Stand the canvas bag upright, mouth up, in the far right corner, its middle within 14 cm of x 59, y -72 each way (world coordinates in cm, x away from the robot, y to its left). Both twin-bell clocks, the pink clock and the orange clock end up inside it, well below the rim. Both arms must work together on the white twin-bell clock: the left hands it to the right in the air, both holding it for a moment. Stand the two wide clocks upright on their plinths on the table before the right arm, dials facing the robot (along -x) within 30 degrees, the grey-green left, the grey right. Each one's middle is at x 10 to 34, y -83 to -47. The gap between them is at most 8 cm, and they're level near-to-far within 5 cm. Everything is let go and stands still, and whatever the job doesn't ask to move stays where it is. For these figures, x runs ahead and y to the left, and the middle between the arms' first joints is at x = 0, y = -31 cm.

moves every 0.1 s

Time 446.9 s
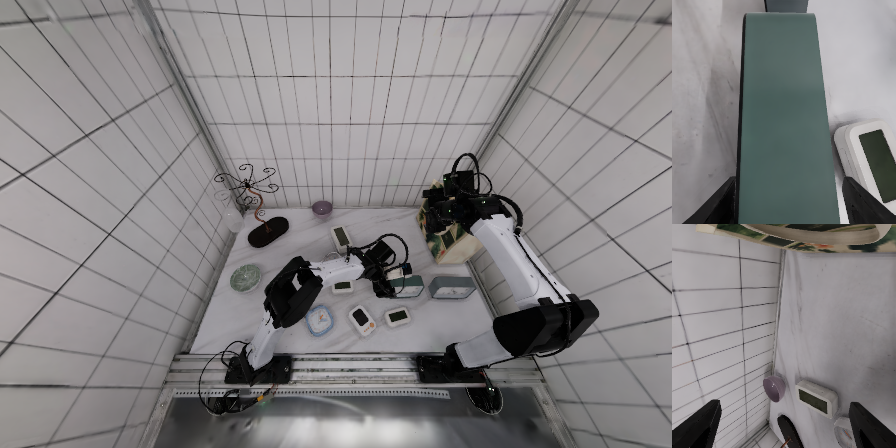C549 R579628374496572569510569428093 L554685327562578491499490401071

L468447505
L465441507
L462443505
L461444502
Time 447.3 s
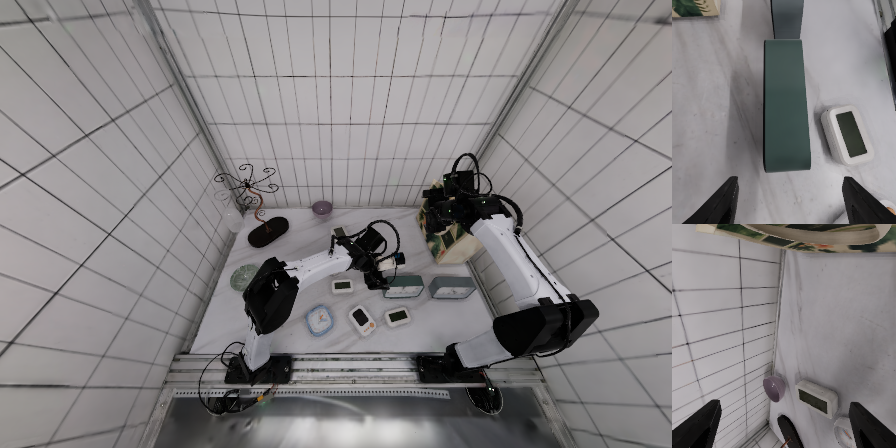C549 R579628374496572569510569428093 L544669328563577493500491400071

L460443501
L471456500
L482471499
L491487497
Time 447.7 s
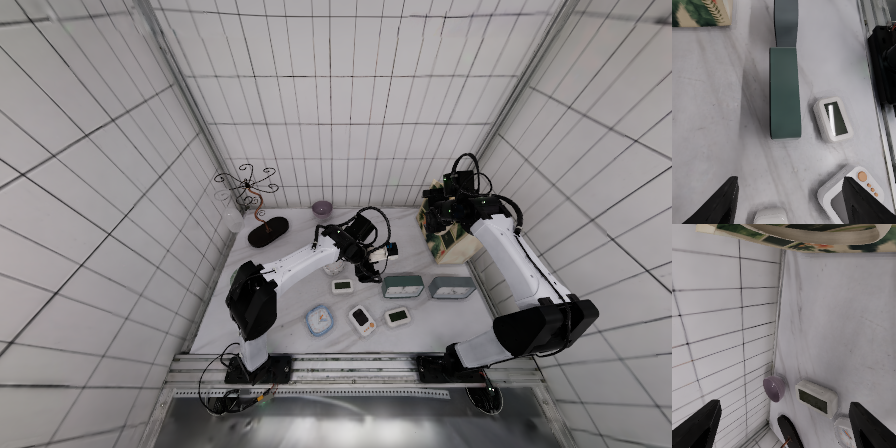C549 R579628374496572569510569428093 L537658329564577493500491400071

L495494499
L497493501
L498492502
L499492503
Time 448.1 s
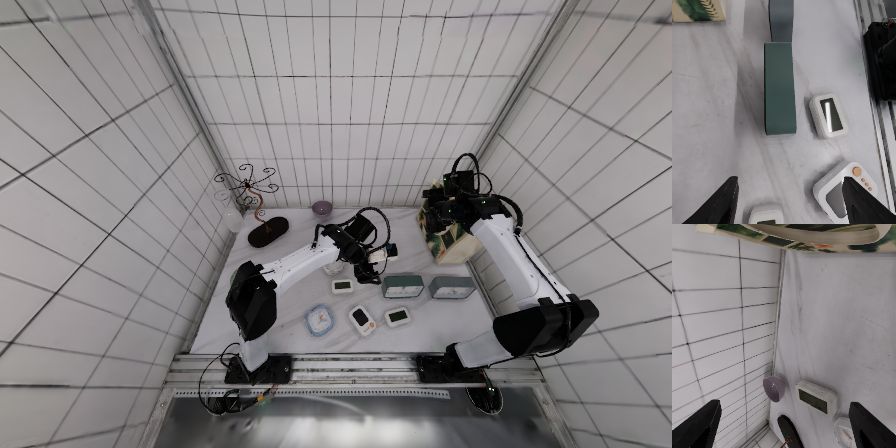C549 R579628374496572569510569428093 L536657328562578491499490401071

L499493503
L499496503
L499498501
L500498501
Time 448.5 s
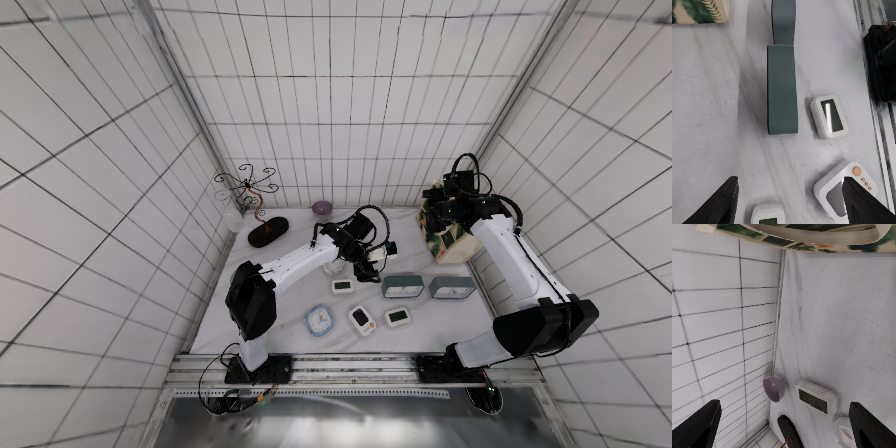C549 R579628374496572569510569428093 L536657329563577492500490401071

hold
hold
hold
hold
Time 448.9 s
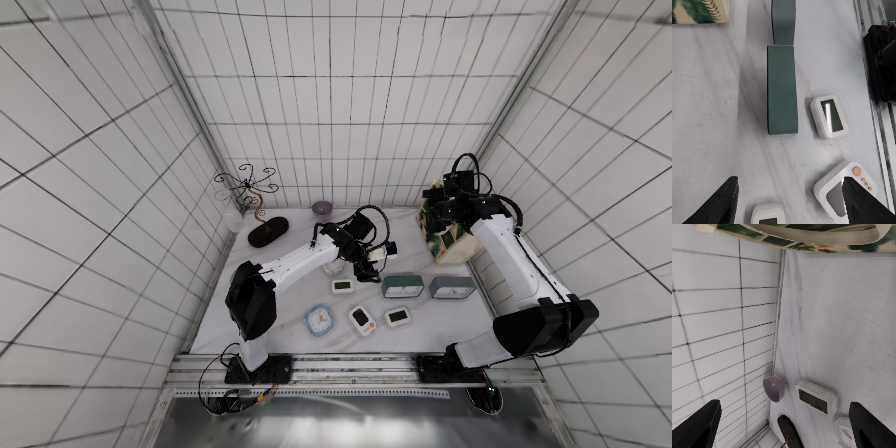C549 R579628374496572569510569428093 L536657329563577492500489401071

hold
hold
hold
hold
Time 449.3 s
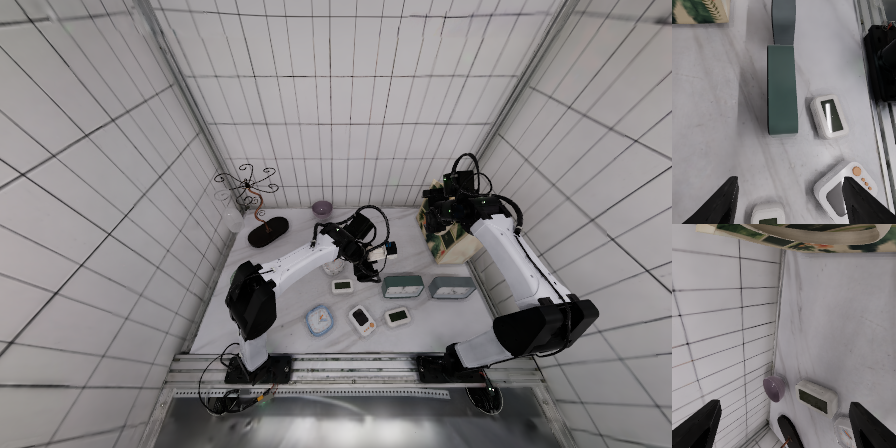C549 R579628374496572569510569428093 L536657329563577492500489401071

hold
hold
hold
hold
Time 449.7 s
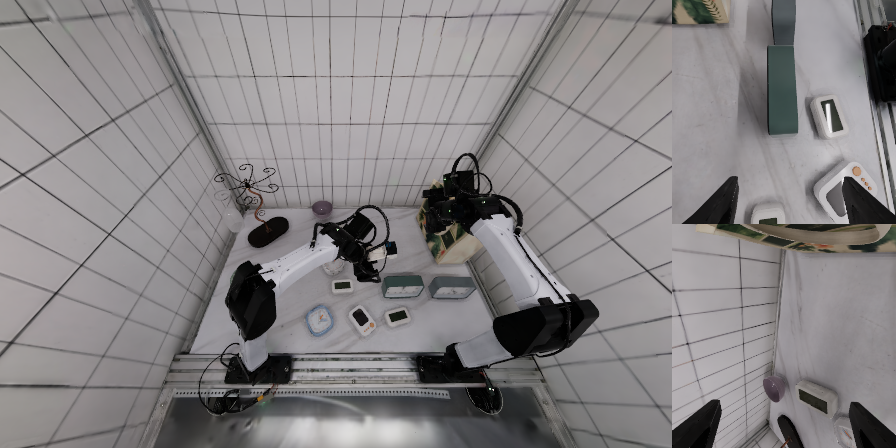C549 R579628374496572569510569428093 L536656329563577492500490401071

done
